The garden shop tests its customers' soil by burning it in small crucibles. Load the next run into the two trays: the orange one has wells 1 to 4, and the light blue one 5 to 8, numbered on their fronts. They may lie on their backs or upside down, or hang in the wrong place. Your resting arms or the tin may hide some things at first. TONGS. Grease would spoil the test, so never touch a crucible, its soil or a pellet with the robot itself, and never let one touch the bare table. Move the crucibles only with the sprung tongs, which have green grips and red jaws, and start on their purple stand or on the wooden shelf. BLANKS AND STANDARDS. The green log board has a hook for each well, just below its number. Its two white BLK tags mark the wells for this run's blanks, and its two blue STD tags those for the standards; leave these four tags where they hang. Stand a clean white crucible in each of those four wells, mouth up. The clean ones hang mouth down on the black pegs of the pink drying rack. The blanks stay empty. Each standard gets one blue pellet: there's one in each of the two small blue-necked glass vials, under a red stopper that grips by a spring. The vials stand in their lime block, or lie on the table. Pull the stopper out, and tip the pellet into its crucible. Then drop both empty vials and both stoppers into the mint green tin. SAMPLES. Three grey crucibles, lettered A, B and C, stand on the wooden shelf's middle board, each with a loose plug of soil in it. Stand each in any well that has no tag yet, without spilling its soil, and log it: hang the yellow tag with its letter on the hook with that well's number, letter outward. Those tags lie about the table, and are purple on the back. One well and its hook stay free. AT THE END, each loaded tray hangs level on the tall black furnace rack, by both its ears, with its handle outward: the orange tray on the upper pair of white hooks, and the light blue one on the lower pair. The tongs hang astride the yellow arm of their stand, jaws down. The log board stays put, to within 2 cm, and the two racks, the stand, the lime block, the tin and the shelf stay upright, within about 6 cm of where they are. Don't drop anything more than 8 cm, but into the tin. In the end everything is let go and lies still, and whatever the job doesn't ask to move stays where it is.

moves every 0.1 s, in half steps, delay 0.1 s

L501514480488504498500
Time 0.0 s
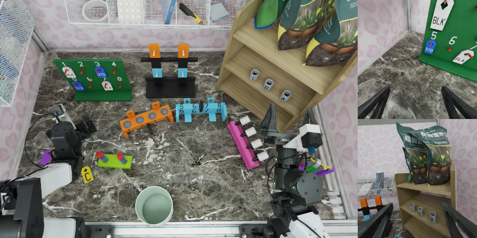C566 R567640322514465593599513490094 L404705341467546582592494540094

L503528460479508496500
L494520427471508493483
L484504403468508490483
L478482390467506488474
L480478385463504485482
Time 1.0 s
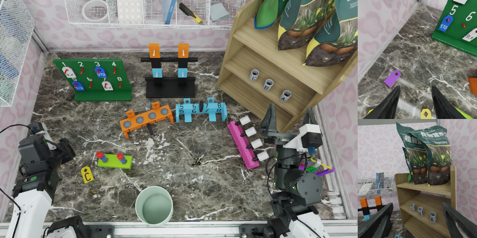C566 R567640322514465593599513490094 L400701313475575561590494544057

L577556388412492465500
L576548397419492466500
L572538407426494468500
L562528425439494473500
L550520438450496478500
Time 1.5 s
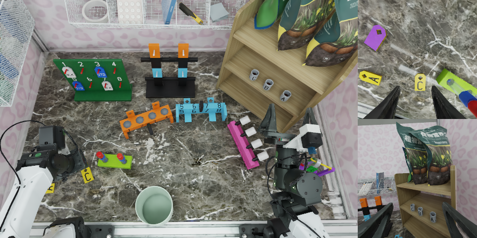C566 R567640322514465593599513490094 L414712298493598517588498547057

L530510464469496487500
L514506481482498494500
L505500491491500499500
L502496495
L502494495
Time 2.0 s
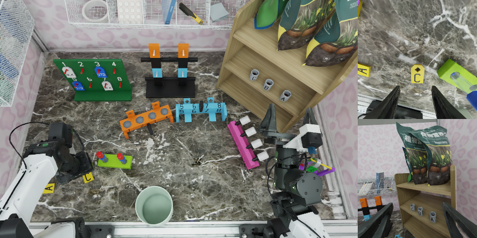C566 R567640322514465593599513490094 L418716293499600503588500548057

L503492497
L503492497
L503492497
L502494495
L502498490
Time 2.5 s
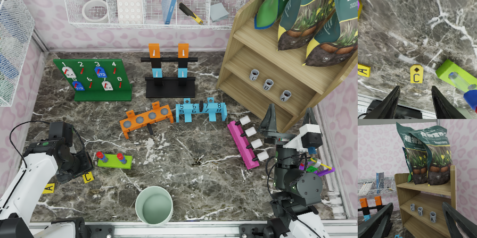C566 R567640322514465593599513490094 L419715294499600503588500548057

L501500491
L501500493
L501500497
hold
hold
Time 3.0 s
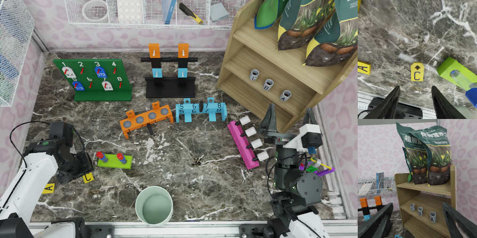C566 R567640322514465593599513490094 L419715292499600500588501548057

hold
L501518508505500502500
L502536514510500502500
L500556511510500502500
L500566504505500502500
L500552500503500501500
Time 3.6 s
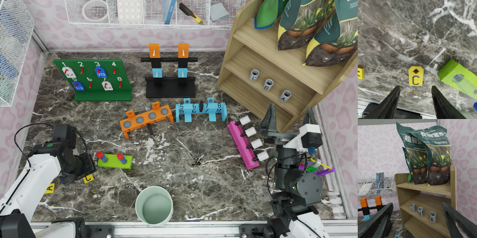C566 R567640322514465593599513490094 L420720292499600501588500548057

L501534497500500500500
L500518500
L499512498
L498510496
L500510496
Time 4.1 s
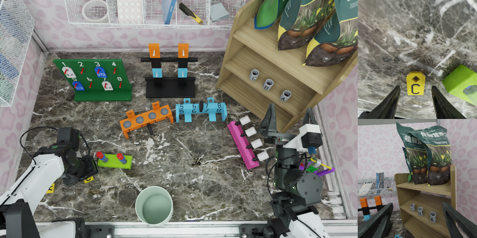C566 R567640322514465593599513490094 L420724292499600501588500548057

L500510496
L500510496
L500508496
L499504498
hold
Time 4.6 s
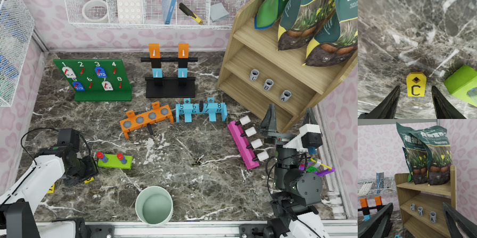C566 R567640322514465593599513490094 L420725292499600501588500548057

hold
hold
hold
L499500498498500501469
L499500498498500501469
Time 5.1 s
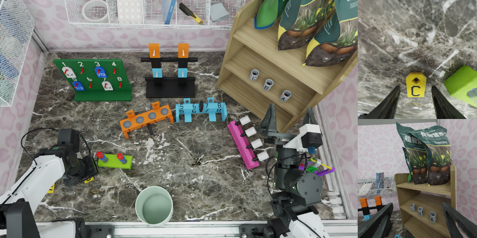C566 R567640322514465593599513490094 L420725292499600501588500548057

L499500498498500501484
hold
hold
hold
L499500498500500500506
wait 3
L495488493496502500500
L488474488493502499500
L481456491
L474442500502502499500
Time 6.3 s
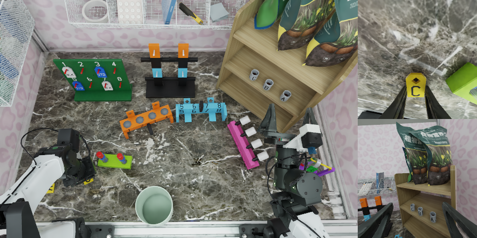C566 R567640322514465593599513490094 L420725291499600499588501547031

L475440528516504502500
L480444545526508506500
L483442585545514514500
L482434620560516520500
L484414654580522525500
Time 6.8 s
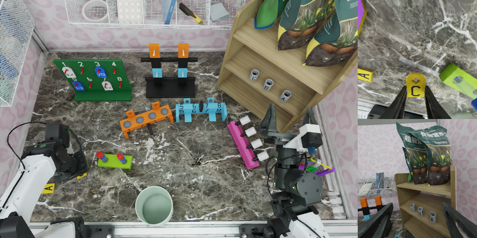C566 R567640322514465593599513490094 L416716296497600508589499546031

L489396678594526528500
L494386684600528528500
L496378684605528528500
L501376679605528528500
L505372675605530528500
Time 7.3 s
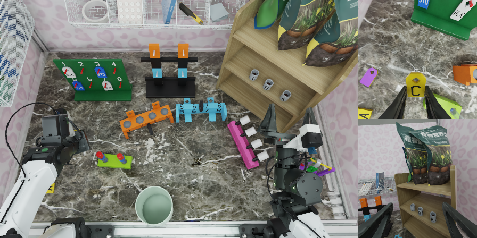C566 R567640322514465593599513490094 L415704320490586550594493532031

L506366671604530526500
L506364662603530524500
L507372642595528521500
L506374625588524520500
L502382603575518519500
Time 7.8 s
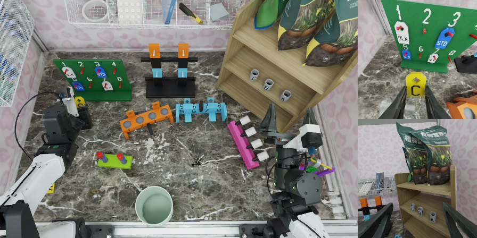C566 R567640322514465593599513490094 L417691349493549587599494511031

L498388590565514516500
L495404582553510513500
L494418580543508510500
L498450557528504506500
L500476537514504503500
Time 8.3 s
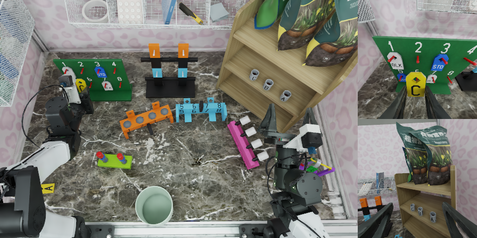C566 R567640322514465593599513490094 L417686363496531595600497505031

L500474522512502502500
L501462519514502503500
L501456517516502502500
L498456516516502502500
L498458516516502502500
L498458516516502502500
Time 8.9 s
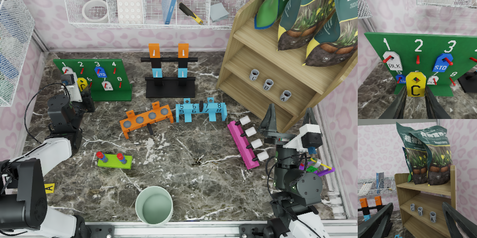C566 R567640322514465593599513490094 L417688365496532595600498505031

L502460514516502502500
L502468510512502502500
L502480506507502501500
L502488504
L501494502
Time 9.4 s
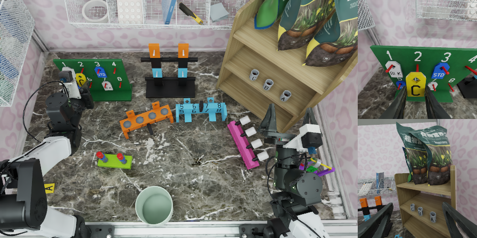C566 R567640322514465593599513490094 L417684367497526596600498504031

hold
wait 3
L501502502
L502502506
L503504507
L504508509
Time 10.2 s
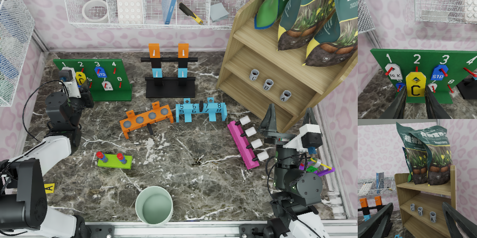C566 R567640322514465593599513490094 L417683367497525597600498503031

L500514506
L500514504
L498512501
L500508500
L498508501
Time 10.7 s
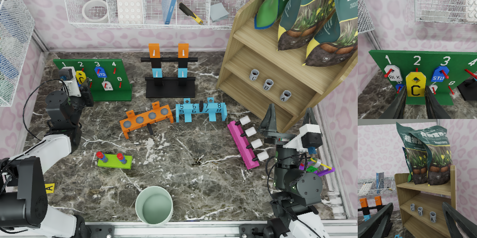C566 R567640322514465593599513490094 L417683368497525597600498503031

L500508500
L498508501
L500506500
L500504500
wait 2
L501502502
L502502504
L502502506
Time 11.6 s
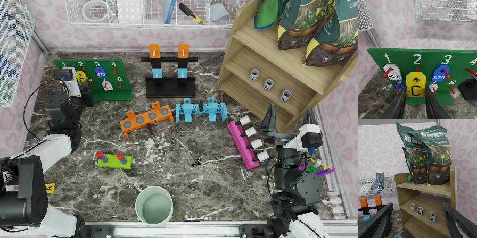C566 R567640322514465593599513490094 L417684368497526596600498504031

L502500510
L503500512
L501500513
L500500511
L502498510
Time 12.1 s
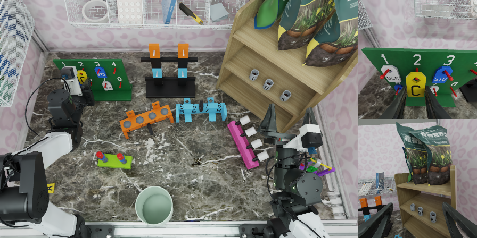C566 R567640322514465593599513490094 L417685370497526596600498504031

L500498506
L502498504
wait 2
L502500506
L502500510
L501502513
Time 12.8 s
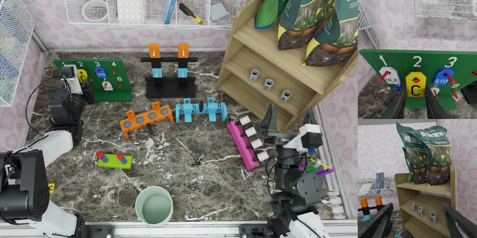C566 R567640322514465593599513490094 L417685372497526596600498504031

L501502513
L501500508500500500514
L502498506500500500513
L503498501500500500508
hold
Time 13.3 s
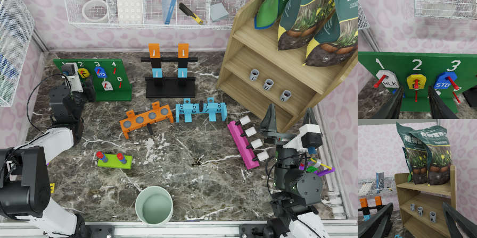C566 R567640322514465593599513490094 L417685373497526597600498504044

hold
hold
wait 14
L499504483498500501500
L497508467496500500500
L495508441491500499500
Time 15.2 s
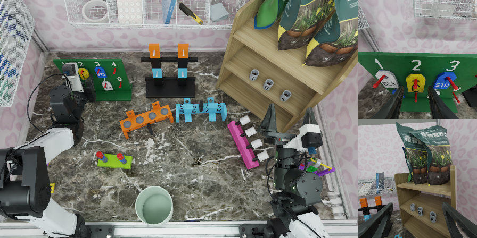C566 R567640322514465593599513490094 L417686373497527596600498504044

L495498424491500499500
L494494427490502498500
L497504434486504497500
L488534425471506497500
L484560409455506495500
